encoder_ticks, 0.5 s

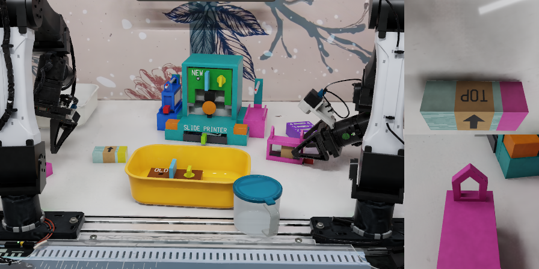R joints -14 101 40 -21 -61 -81, 292 -229 36, 29 83 -48, 94 -33 0, 58. L joints 4 105 72 -79 -12 25, 232 358 65, -39 16 -91, -39 -92 0, 94. Camera -704 -27 467, 93 2 -37, 3 -100 0
1884,3193,2505,1808,1355,1130,58,2095,3248,2866,1149,1916,2336,94

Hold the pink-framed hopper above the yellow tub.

1885,3191,2505,1810,1355,1132,23,2095,3248,2866,1149,1916,2336,54
